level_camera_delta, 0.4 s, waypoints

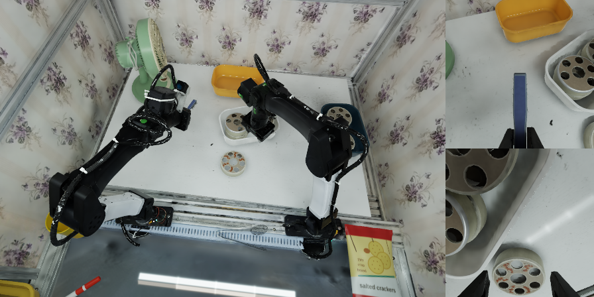R 125 772 490, 0 100 4, 69 3 -73, 52. L -128 686 532, 34 62 70, 90 0 -44, 10. Camera 894, 0 87 49, 100 0 0

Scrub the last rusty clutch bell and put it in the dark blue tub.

R439527408500515507505 L500500500500500500490
